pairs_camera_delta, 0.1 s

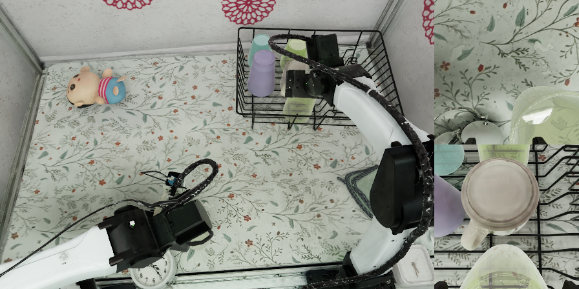R 240 -159 851, 4 -16 99, 100 3 -4, 82. L -95 176 708, 8 7 99, 98 16 -9, 39. Camera 835, -2 -47 -88

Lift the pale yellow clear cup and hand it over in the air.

R: position x=+0 y=-5 z=-25 rotation rx=+0.1 ry=-0.1 rz=+0.0 grip=+1 | L: position x=+8 y=+0 z=+14 rotation rx=-0.4 ry=+2.0 rz=+0.6 grip=+1
